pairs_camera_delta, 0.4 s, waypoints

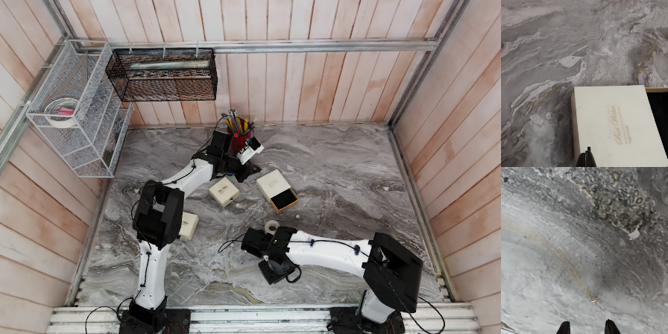R 81 320 897, 3 56 83, 86 -44 27, 25. L 25 10 1052, 79 14 60, 41 61 -68, 0. Camera 968, -2 -56 -83

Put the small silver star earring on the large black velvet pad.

R: position x=+2 y=+2 z=+3 rotation rx=-0.1 ry=+1.4 rz=-0.2 grip=+1 | L: position x=+0 y=+3 z=+3 rotation rx=-0.7 ry=-0.5 rz=+0.1
